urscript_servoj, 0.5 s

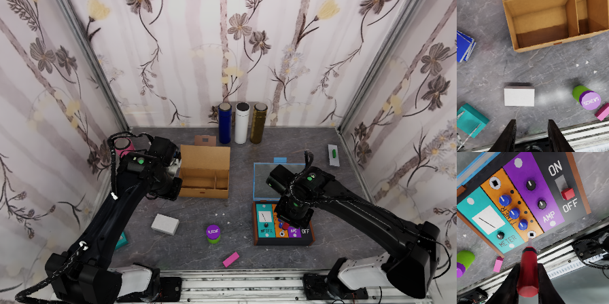R joints 43 80 72 -81 1 76, 166 -146 165, 0 -1 -100, -54 -84 1, 20. L joints -15 75 78 -78 1 0, 250 238 211, 24 -6 -97, -26 -96 0, 35. Camera -116 62 882, 62 -2 -78, -1 -100 1
servoj([0.7561, 1.4045, 1.2645, -1.4209, 0.0111, 1.3350]) # right
rq_move(205) # right
servoj([-0.2537, 1.3177, 1.3540, -1.3557, 0.0200, -0.0080]) # left
rq_move(167) # left

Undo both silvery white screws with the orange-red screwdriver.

servoj([0.7550, 1.3987, 1.2010, -1.3624, -0.0015, 1.3280]) # right
rq_move(236) # right
rq_move(166) # left
